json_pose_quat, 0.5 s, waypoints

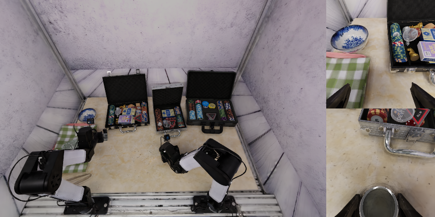R 289 -88 14, 70 18 -69, 26 -96 2, 53. L 380 339 89, 86 14 -48, 13 -99 -5, 89. Camera -133 -58 884, 65 0 -76, -1 -100 0
{"right": {"position": [0.289, -0.088, 0.014], "rotation": [0.044, -0.911, -0.126, -0.391], "gripper": 0.053}, "left": {"position": [0.380, 0.339, 0.089], "rotation": [0.057, -0.860, -0.044, -0.504], "gripper": 0.089}}

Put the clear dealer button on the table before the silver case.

{"right": {"position": [0.289, -0.086, 0.016], "rotation": [0.050, -0.909, -0.124, -0.395], "gripper": 0.049}, "left": {"position": [0.380, 0.339, 0.090]}}
